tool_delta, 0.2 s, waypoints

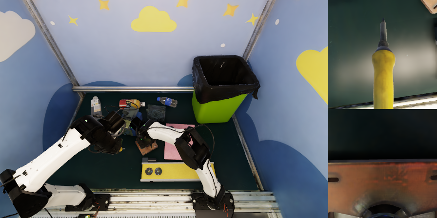R -97 840 426, -12 97 21, 85 -1 53, 39. L -222 667 302, 3 99 14, 98 0 -18, 14. Camera 879, 1 77 64, 100 -1 0

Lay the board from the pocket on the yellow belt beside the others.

R480504451503502492490 L500500500500500500486
